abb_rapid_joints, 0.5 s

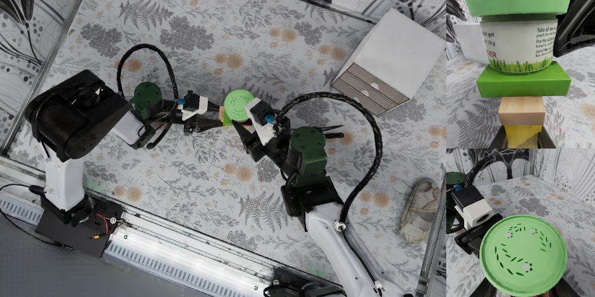R joints 33 93 42 26 -25 -11, 334 -7 138, 46 81 -37, 87 -50 0, 52. L joints -19 128 35 84 56 6, 333 51 59, 26 -96 -10, -96 -26 -1, 29. Camera 159 -21 768, 14 6 -99, 35 -94 0
T_ROB_R: MoveAbsJ [32.7,93.0,42.1,26.1,-25.3,-10.8], vmax, fine, tool0;
T_ROB_R: g_MoveTo 52.2;
T_ROB_L: MoveAbsJ [-18.7,127.7,34.9,84.5,55.9,6.0], vmax, fine, tool0;
T_ROB_L: g_MoveTo 29.1;

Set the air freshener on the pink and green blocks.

T_ROB_R: MoveAbsJ [32.7,92.5,42.4,25.3,-25.4,-10.7], vmax, fine, tool0;
T_ROB_R: g_MoveTo 88.3;
T_ROB_L: g_MoveTo 23.0;
